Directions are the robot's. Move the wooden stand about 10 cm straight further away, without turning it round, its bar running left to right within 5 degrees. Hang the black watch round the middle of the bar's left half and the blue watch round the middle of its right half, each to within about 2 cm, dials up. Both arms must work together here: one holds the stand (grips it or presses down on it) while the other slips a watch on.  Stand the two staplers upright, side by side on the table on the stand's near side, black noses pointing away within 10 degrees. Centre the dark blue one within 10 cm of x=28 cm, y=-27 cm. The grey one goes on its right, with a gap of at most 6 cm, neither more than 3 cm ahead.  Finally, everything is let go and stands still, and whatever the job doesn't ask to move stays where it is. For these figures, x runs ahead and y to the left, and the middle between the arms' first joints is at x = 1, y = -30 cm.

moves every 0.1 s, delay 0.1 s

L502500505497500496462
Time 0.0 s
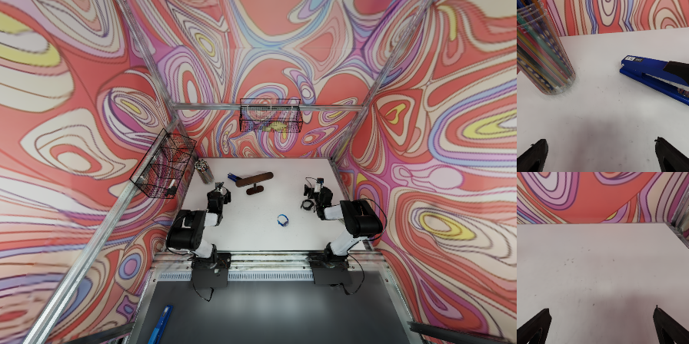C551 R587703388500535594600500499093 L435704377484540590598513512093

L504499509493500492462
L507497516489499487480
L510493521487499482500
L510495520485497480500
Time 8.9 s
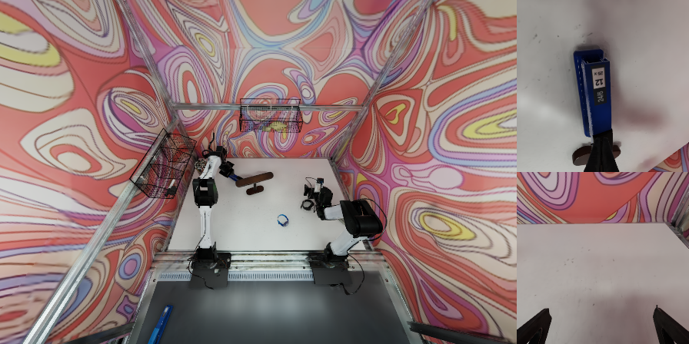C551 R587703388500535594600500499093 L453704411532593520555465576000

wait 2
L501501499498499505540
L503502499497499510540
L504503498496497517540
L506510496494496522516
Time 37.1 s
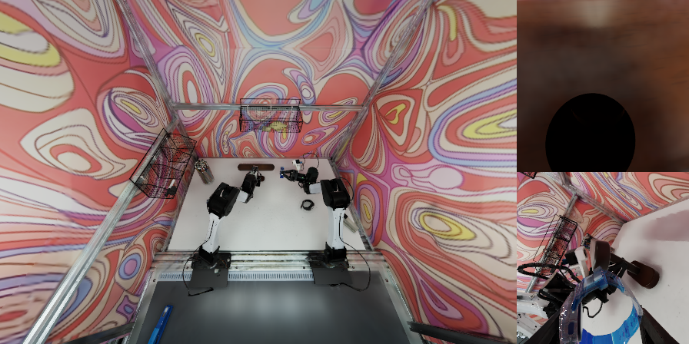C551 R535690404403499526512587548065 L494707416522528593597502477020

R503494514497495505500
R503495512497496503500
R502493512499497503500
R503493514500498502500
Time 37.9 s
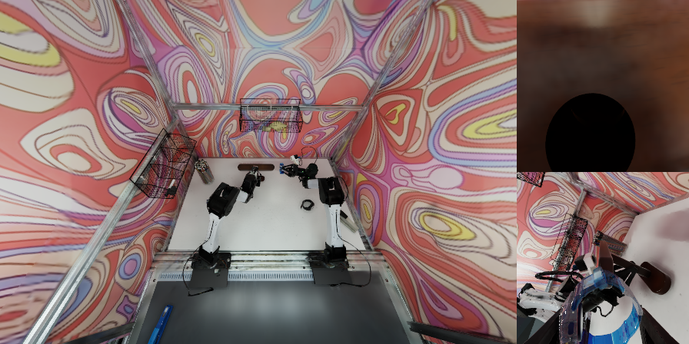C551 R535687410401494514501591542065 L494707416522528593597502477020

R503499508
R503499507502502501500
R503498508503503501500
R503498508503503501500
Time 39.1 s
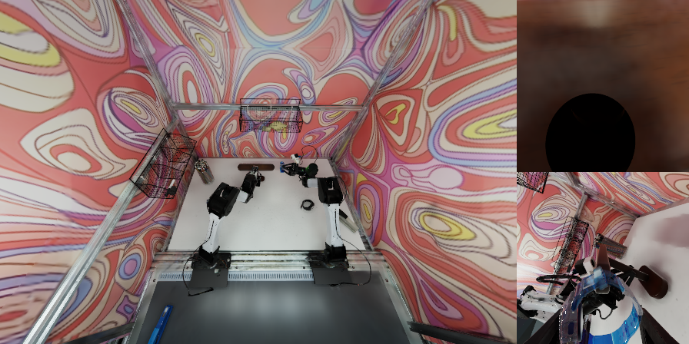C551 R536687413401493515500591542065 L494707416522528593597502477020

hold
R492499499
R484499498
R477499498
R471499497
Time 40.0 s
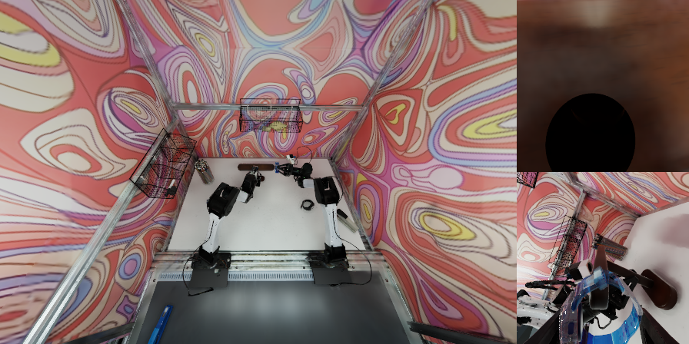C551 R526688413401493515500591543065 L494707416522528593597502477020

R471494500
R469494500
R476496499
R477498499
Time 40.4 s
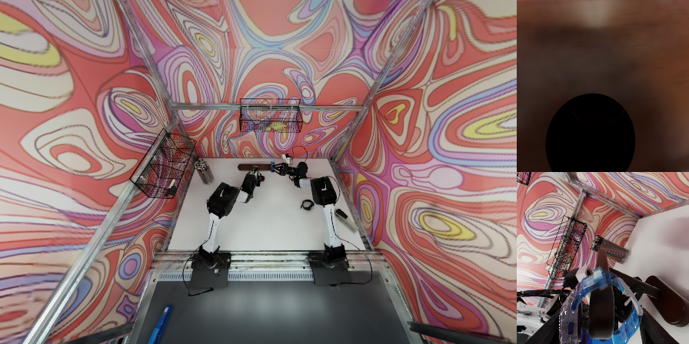C551 R519687413402493516500590543065 L494707416522528593597502477020

R480501499
R481501499
R481503499
R482506499
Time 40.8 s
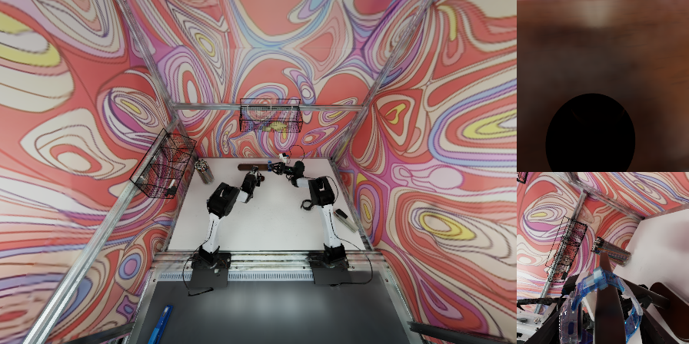C551 R514685413402492516500590544065 L494707416522528593597502477020

R484507499
R487508499497499499500
R488508498497498499500
R487507499
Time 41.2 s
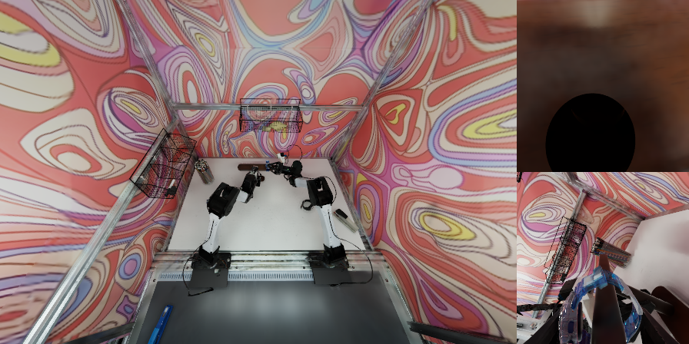C551 R511685414402492517500590544065 L494707416522528593597502477020

R486508498
R487508497
R489507497
R492506497
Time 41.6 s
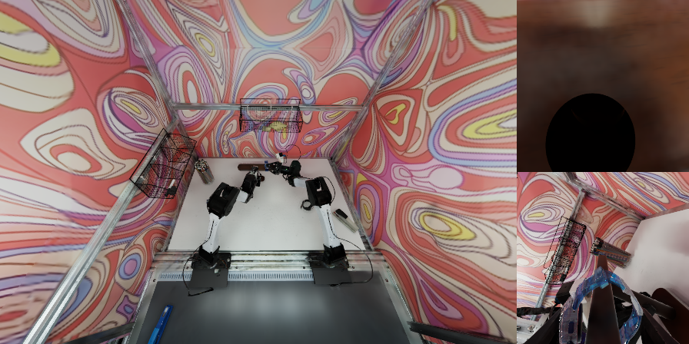C551 R509686415402492516500590543065 L494707416522528593597502477020

R493505497
R493505497
R494505497
R494505497
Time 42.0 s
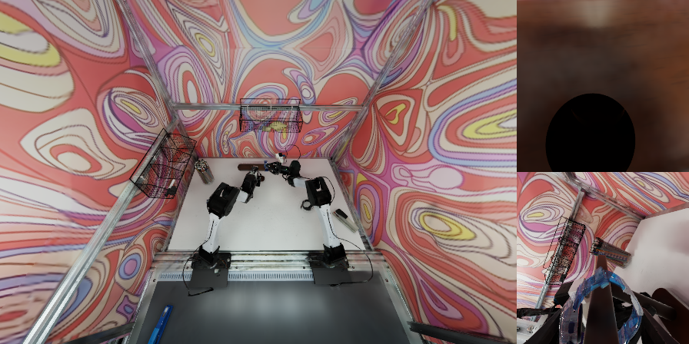C551 R508686415402493516500590543065 L494707416522528593597502477020

R496504497
R498502498
hold
hold
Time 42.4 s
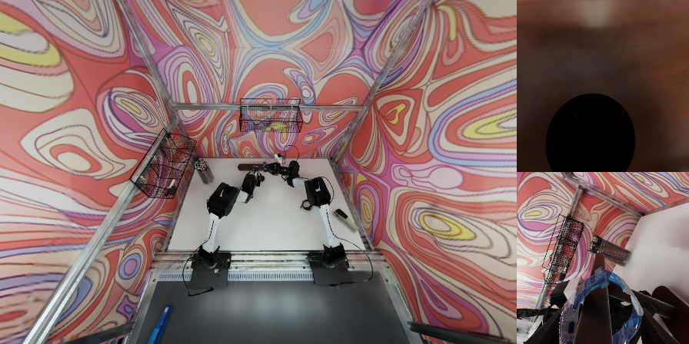C551 R507688414401494515500591542065 L494707416522528593597502477020

hold
R501500500501500500528
R501500500501500500528
R501500500501500500515
R500500499
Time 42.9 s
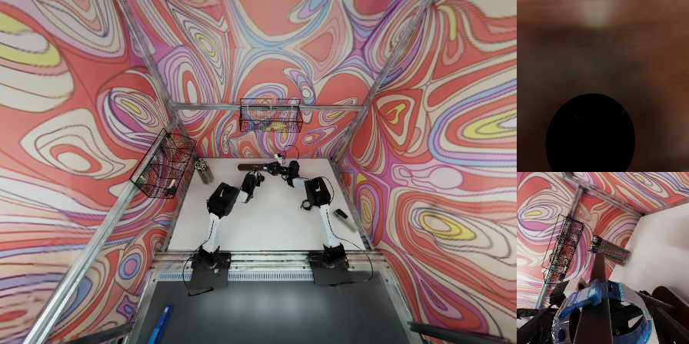C551 R507688414401494515501591542092 L494707416522528593597502477020

R500500499
R501500500
R511499499500502500500
R521499498500504500500
R534499497500506500500
R545490498501509501500
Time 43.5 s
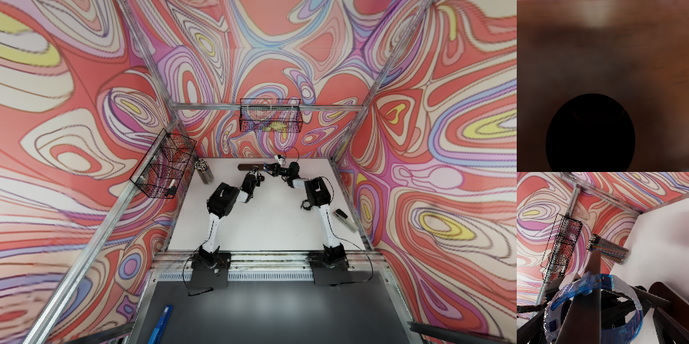C551 R508691413401495516502591540092 L494707416522528593597502477020

R547481500503509501500
R549476500503510501467 L500501500499500500530
R546471498503509501467 L500501500499500500530
R541467496503508501483 L500499501500500500525
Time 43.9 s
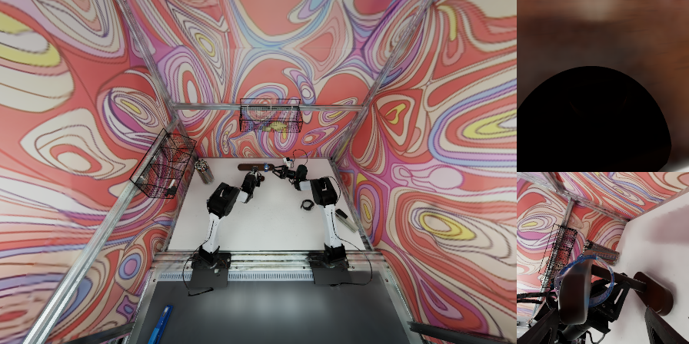C551 R523693413403496525506593537069 L493710415521532592597503476036

R529456497496504500500 L503483507506500497500
R518447498490500500500 L504473510509500495500
R508452496489498500500 L505471510509500495500
R503451496485496500500 L502472500509499495500
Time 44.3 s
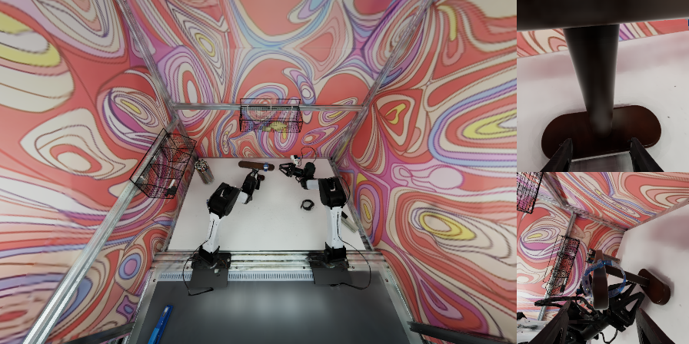C551 R532684413405497531508594533060 L492714413521538590597505476049

R501453497480495499500 L499473490509499496500
R501462497482496499500 L498476488507499496500
R501465495485496500500 L495477477506499497500
R501470493486497500500 L496472471507500496500
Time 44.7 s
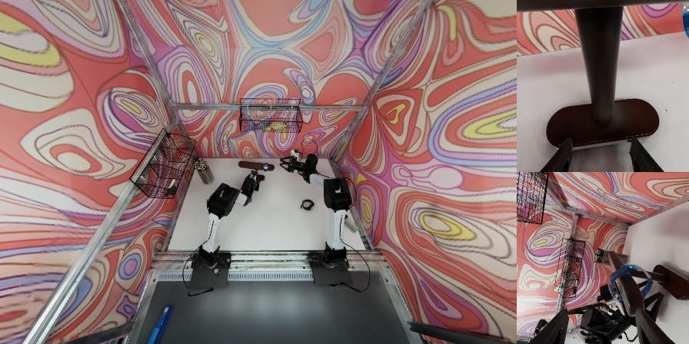C551 R532673414404502528508597521060 L491715410521536591597504476049

R501474493487497500500 L496472465507500496500
R501476493491497500500 L509471468505503496540
R502475493495498501500 L522472472503505497540
R502476493 L529474474501507497524
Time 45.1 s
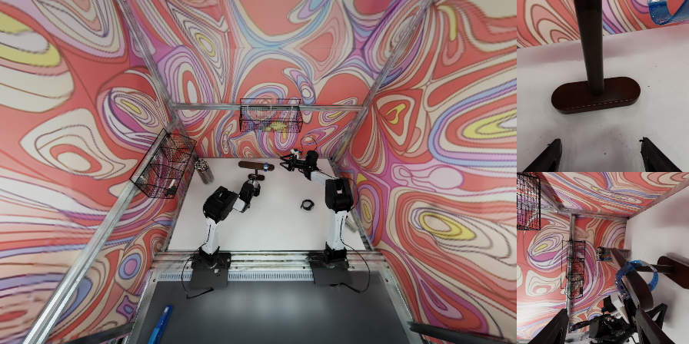C551 R531671414404506526509599509060 L492713398524537590596503473078

R502477493 L533480475498508498500
R502476493 L533488475495508499500
R502476493 L535492476493509500500
R502478494503498501500 L538491477492509501500
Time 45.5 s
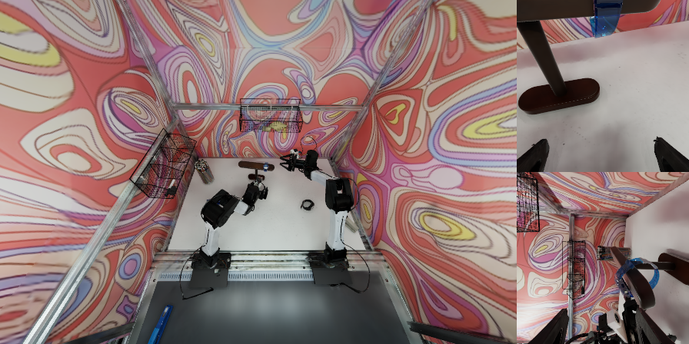C551 R531670414404507526509599506060 L503710390533539586593501463091

R502485496 L541486480493509500500
R502495499 L542483481493509500500
R502503501 L541484480493509500500
R501505502 L540487479492509501500
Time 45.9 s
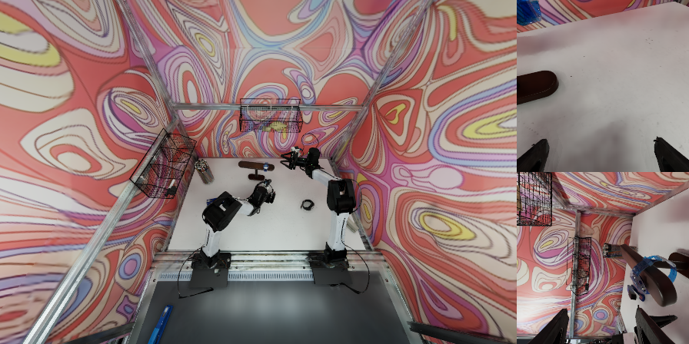C551 R531664412403505524508599510060 L516710383541547578589499454091

R501504502 L539487478492509501500
R500504501 L540487478492509501500
R500503501 L540489477491509502500
R500503501 L539492477491509503500
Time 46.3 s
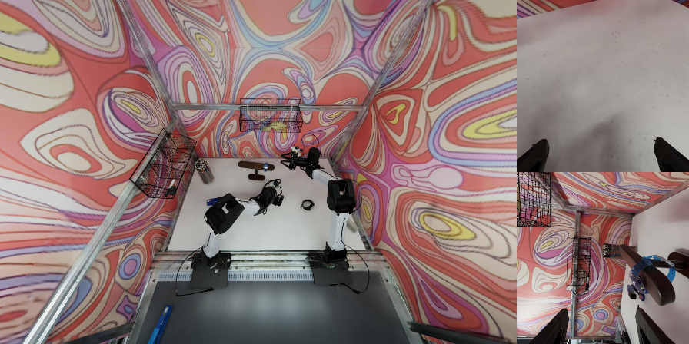C551 R532664412403505524508599509060 L529708376548554569583497445091

R500503501 L538497476490509504500
R500503501 L537504475490508505500
R500503501 L536509474489508506500
R500503501 L536510474489508507500
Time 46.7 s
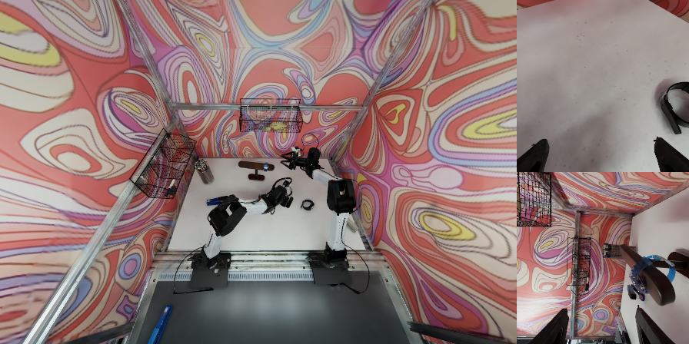C551 R532664412403505524508599509060 L543705370554559560577493437091

R500503501 L536507474489507507500
R500503501 L536504475490507507500
R500503501 L522505481492504506500
R500503501 L518507483492504506500
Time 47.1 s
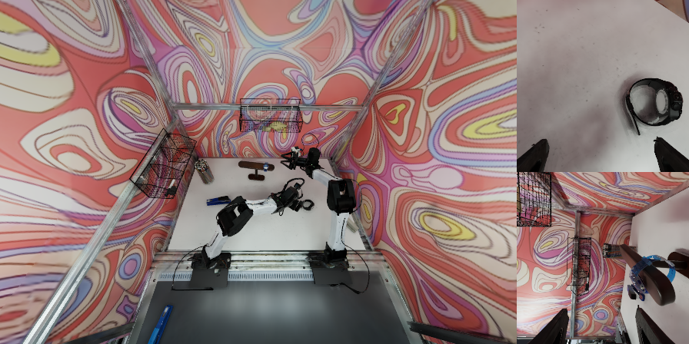C551 R532664412403505524508599509060 L557705363556566550572491431091

R500503501 L515508485493503506500
R500503501 L519506485493503505500
R500503501 L516504487494503505500
R500503501 L515503485495503504500
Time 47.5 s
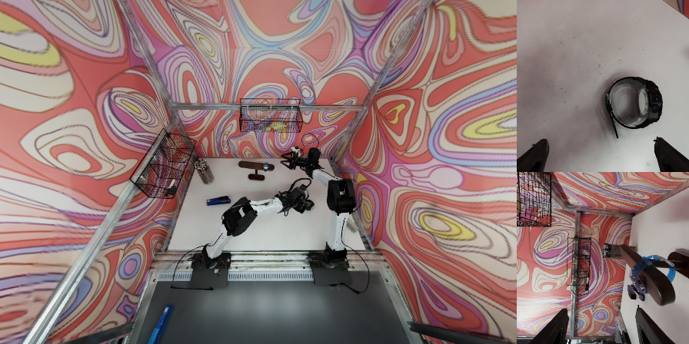C551 R532664412403505524508599509060 L563706359555571544570490429091

R500503501 L509503489496502503500
R500502501 L506504492497501503500
R500502501 L506503493497501503500
L508502494498501503500
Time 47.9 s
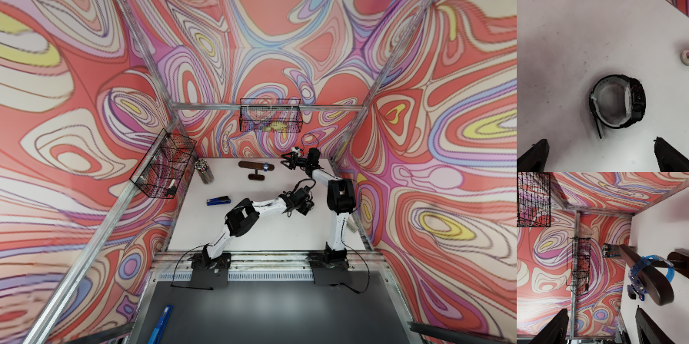C551 R532665412403505524508599509060 L566706356555574540568489428091

L509501493498502502500
L509501492498502502500
L508501493498501502500
L506501495
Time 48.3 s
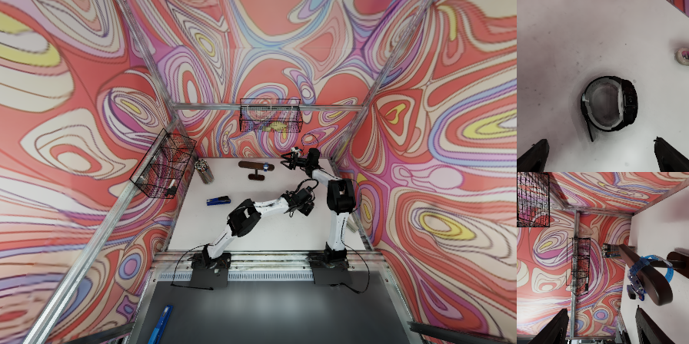C551 R532665412403505524508599509060 L569706355554575538567489427091

L503501496
L501501497
L501501498
L501501498
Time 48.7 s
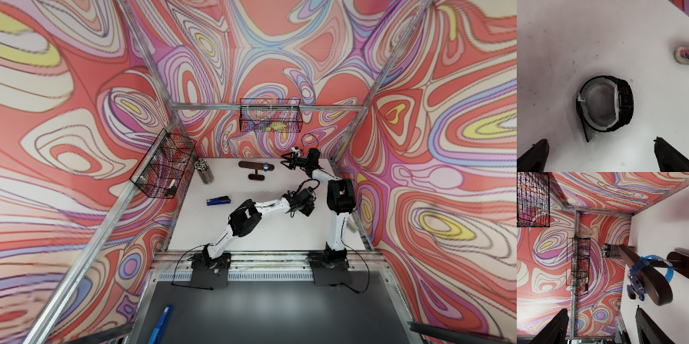C551 R532665412403505524508599509060 L570706354554576537567488427091

L501500499
hold
hold
hold
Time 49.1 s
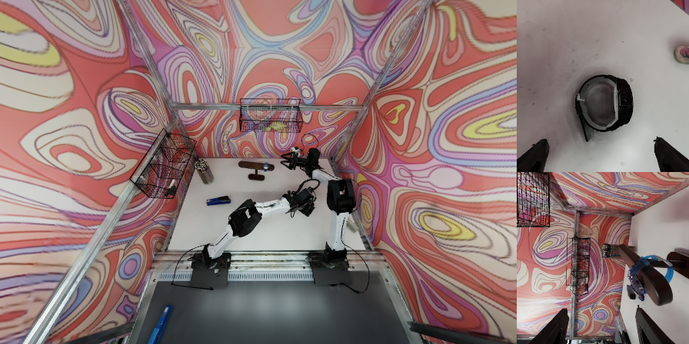C551 R532665412403505524508599509060 L570707354554576537567488427091

hold
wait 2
L506507504
L511514508
L515520511
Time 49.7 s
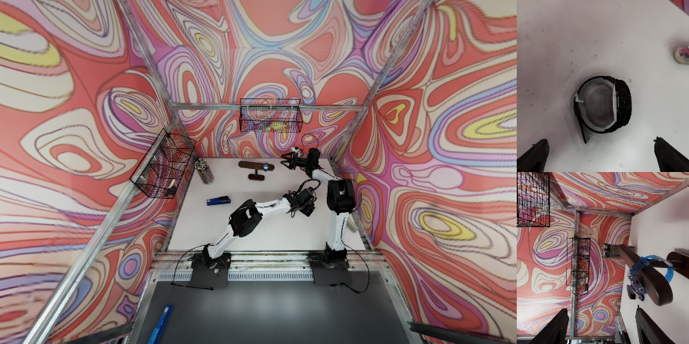C551 R532665412403505524508599509060 L571707355554576537567488427091

L513522511
L511518511
L506508508
L505504507
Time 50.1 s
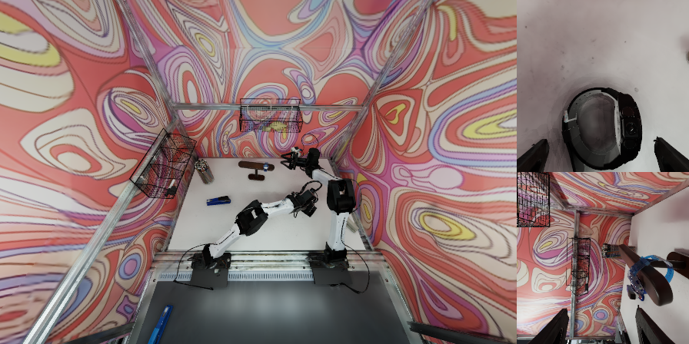C551 R532665412403505524508599509060 L576715357553576537567489427091

L505503506
L506505507
L504509506
L502510505
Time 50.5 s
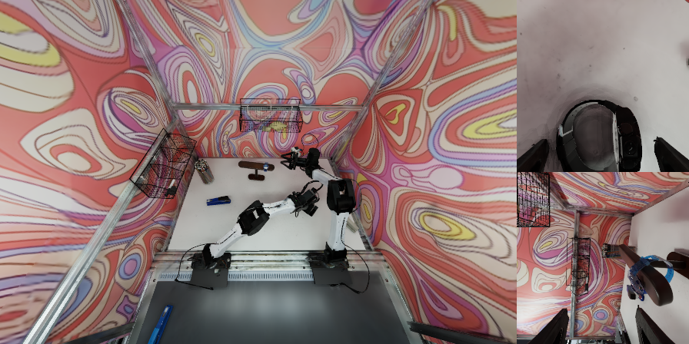C551 R532665412403505524508599509060 L578716358554575537567488427091

L501507504
L501505504
L502504505
L502504505
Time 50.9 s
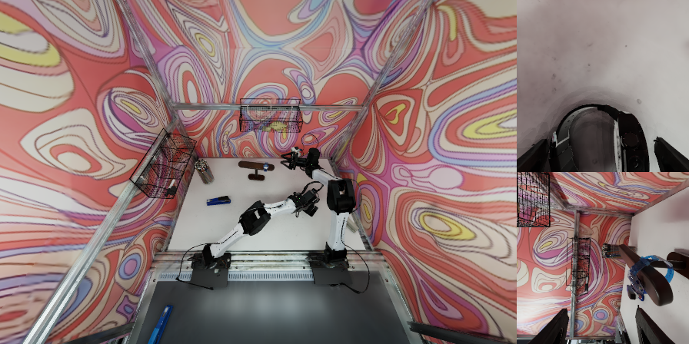C551 R532665412403505524508599509060 L579718359554576537567488427091

L500504504
L498503503
L497502502
L498501503
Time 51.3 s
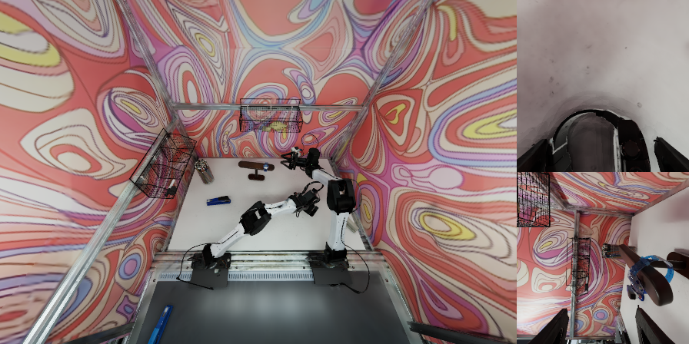C551 R532665412403505524508599509060 L580719359554576537567488427091

L498501503
L498501503
L498501503
L498501503
L498501502
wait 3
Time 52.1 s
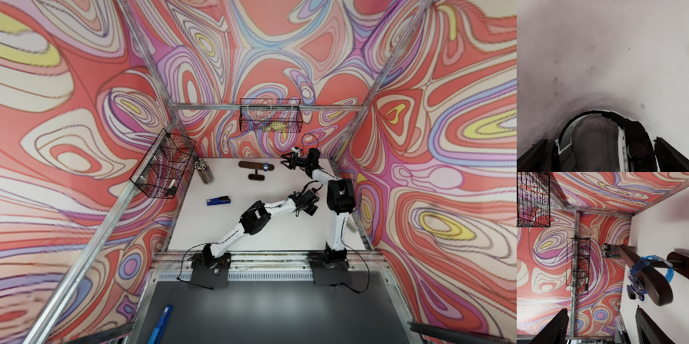C551 R532665412403505524508599509060 L580719360554576537567488427091

hold
L500501499500500500472
L500501499500500500472
L500501499500500500484
hold
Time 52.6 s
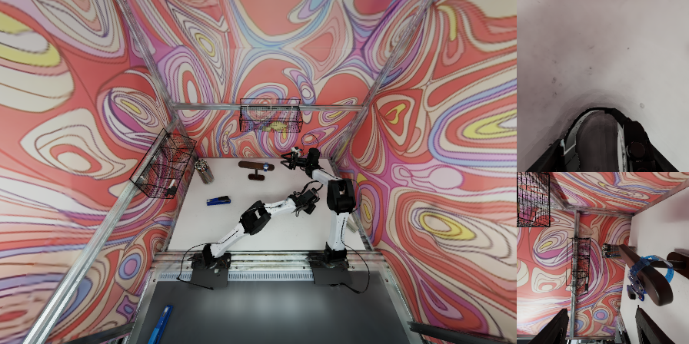C551 R532665412403505524508599509060 L580719360554576536567488426065

hold
hold
L494493498
L488486496499499499500
L478472493
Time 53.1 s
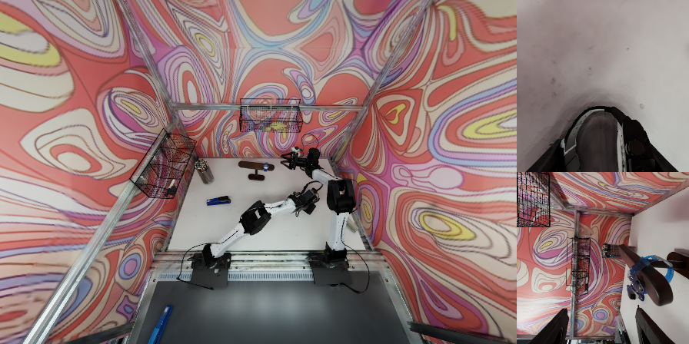C551 R532665412403505524508599509060 L580719360555575537566488426064

L470458491498498499500
L474452495499497497500
L482446499500497494500
L494450503501497492500
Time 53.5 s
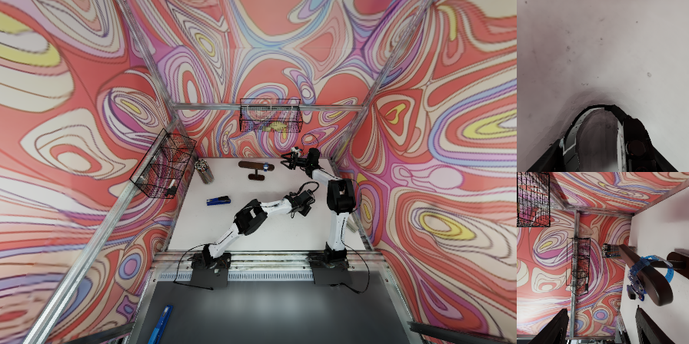C551 R532665412403505524508599509060 L571717356551579534568488427064

L499461503501498493500
L501470502501498494500
L500475502500498495500
L500475502501498495500
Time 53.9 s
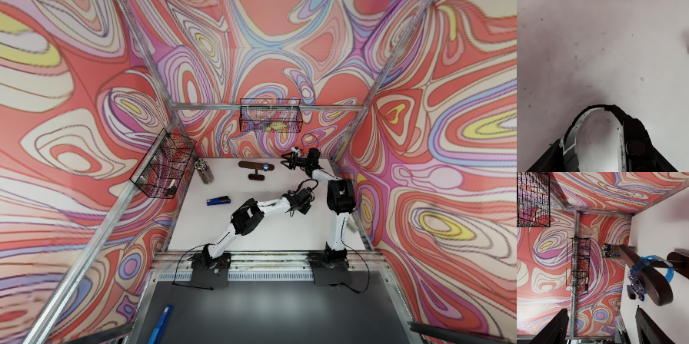C551 R532665412403505524508599509060 L569712356552578535568487428064

L501473502501498495500
L501474502501499495500
L502479503501499496500
L501488502
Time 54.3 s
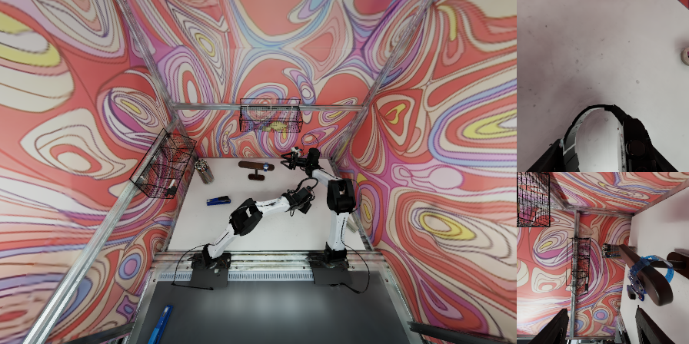C551 R532665412403505524508599509060 L570707356554576536568486428064

L501498501
L501502500
L501502500
L501502500
L502502500
L502502500
L502501501
L502501500
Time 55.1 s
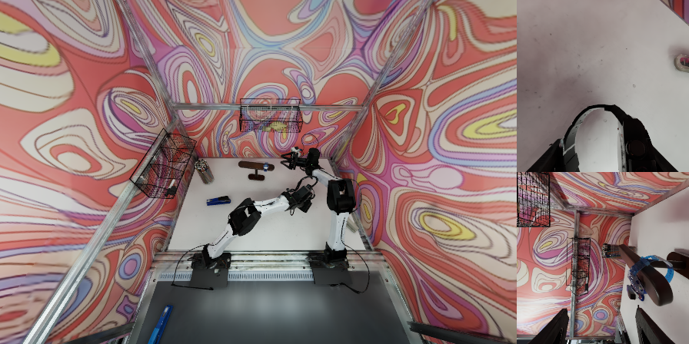C551 R532665412403505524508599509060 L569705357555575537568485429064

L501502500
L500505500
L500505500
L500505500
L500505500
L500505500
L500505500
L500505500
L500504499
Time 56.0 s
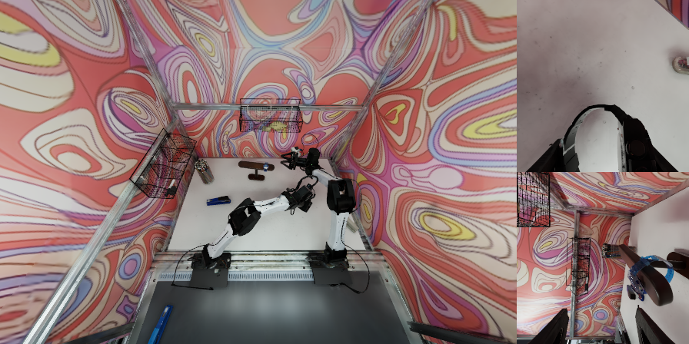C551 R532665412403505524508599509060 L570704357555575537568485429064

L500503500
hold
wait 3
R500510498 L490497504498498495500
R499521496 L480494509495495491500
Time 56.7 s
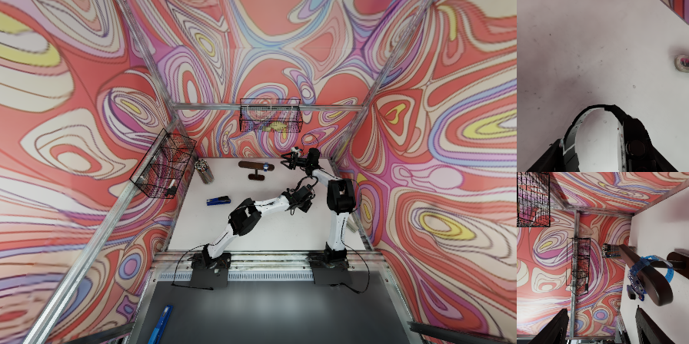C551 R532665412403505524508599509060 L570705357555575536568485429064

R499533495504503500500 L467490514493492486500
R499546493507505500500 L462473520493489481500
R498542494507505500500 L475457518497491479500
R498532496512507500500 L480449518498491476500
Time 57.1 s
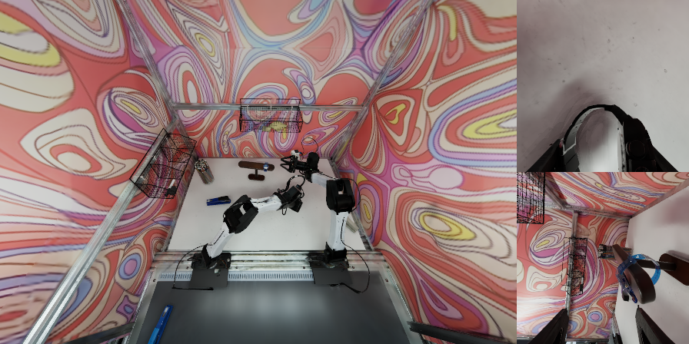C551 R532673411404504527508599513060 L557713360555577533574475437064

R498519497517508501500 L480452516498492475500
R497512497517508501500 L479463510497493479500
R493514497517507501500 L474467512496493479500
R489516496517507501500 L472466515497492478500
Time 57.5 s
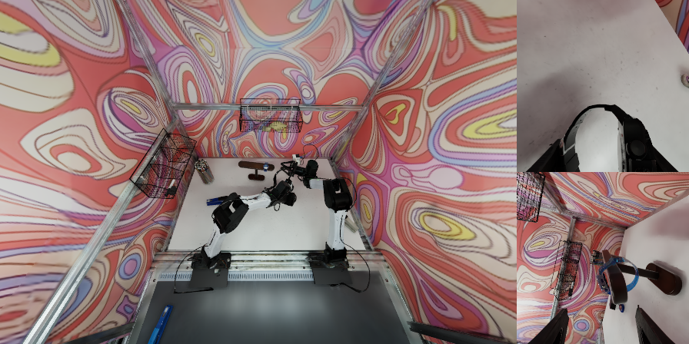C551 R533680411406500535509596525060 L549706366564568536574459446064

R488515496515506501500 L474466512497493479500
R484514497511503501500 L473462514498493478500
R481509499508501501500 L472460515499494477500
R481506499506500501500 L472462512499495478500
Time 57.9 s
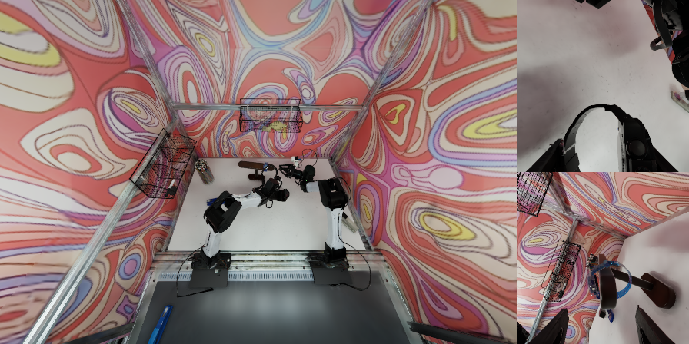C551 R530685411408494539510592537060 L538703371570560539571444457064

R479503501505499501500 L469463514500494479500
R478501502503498501500 L469463513500494478500
R478502503502497500500 L469463511500495479500
R478504502 L467462512501495479500
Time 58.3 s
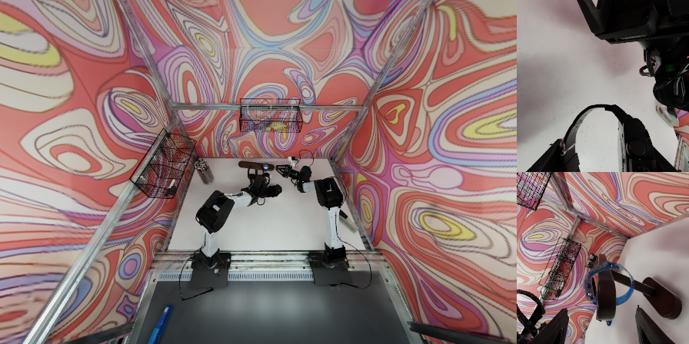C551 R525685412407492537508590542060 L527699376575550543565431467064

R479506502499497500500 L467461513502496479500
R480509502497497500500 L465462512503496479500
R485511501496498499500 L477466507503498483500
R490511499495499499500 L476466506504499484500
